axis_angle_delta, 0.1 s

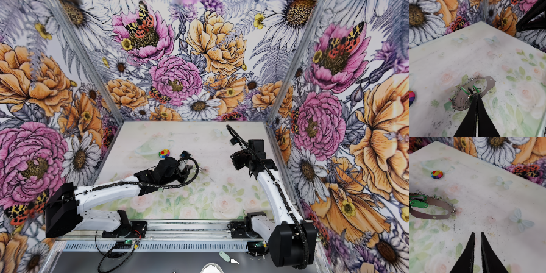R 298 -224 189, 61 41 -67, 56 -83 0, 11. L 245 -1 166, 60 -58 -55, -68 -73 3, 2. Camera -149 -83 875, 65 1 -76, 0 -100 0

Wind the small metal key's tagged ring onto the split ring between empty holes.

right position: 0.0 0.0 0.0; gripper: 1.1
left position: -2.6 1.9 -2.1; rotation: 0.64 0.49 0.60 3.9; gripper: 0.0
